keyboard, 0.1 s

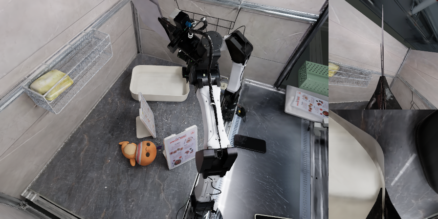R 149 901 898, -12 99 1, 99 12 -1, 3. L -7 322 586, -76 -36 54, 65 -46 61, 2. Camera 955, 0 80 60, 100 0 0

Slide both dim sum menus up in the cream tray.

R> w1 x3 L> x2
